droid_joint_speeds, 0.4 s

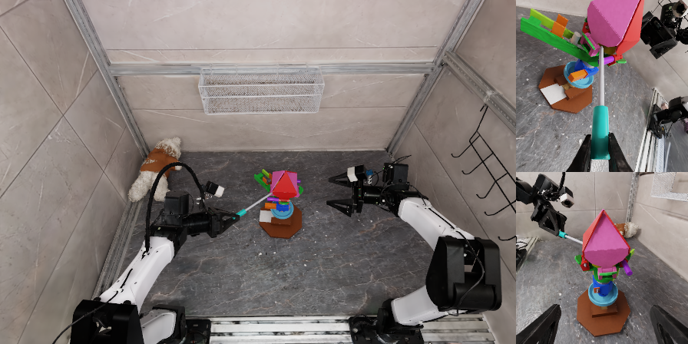R joints -4 88 57 -15 -76 -46, 347 -171 237, 25 95 -17, 97 -25 1, 86. L joints -6 67 39 -11 56 -3, 277 136 202, 34 -87 -35, -66 -49 58, 15. Camera -122 67 897, 64 -1 -77, -1 -100 0

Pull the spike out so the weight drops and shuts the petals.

[0.00, 0.00, 0.00, 0.00, 0.00, 0.00, 0.08, 0.01, -0.02, 0.00, -0.04, 0.00, 0.02, 1.00]
